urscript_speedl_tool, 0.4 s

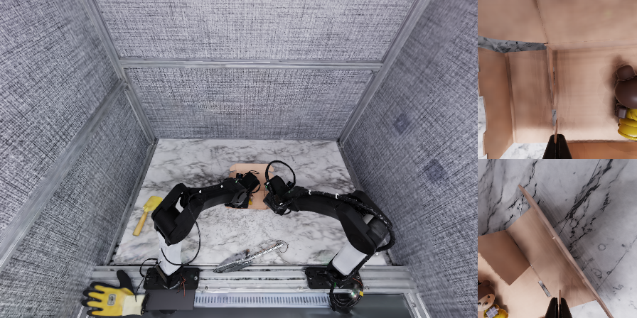R 156 851 431, -15 91 38, 75 36 -56, 2. L -6 841 436, -3 94 35, 99 7 -8, 2. Camera 881, 1 77 64, 100 -1 0

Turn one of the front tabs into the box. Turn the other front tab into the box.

speedl(in_tool([0.000, 0.001, 0.000, 0.00, 0.00, 0.00]), a=5) # right
rq_move(253) # right
speedl(in_tool([0.001, 0.000, -0.001, 0.00, 0.00, 0.00]), a=5) # left
rq_move(250) # left
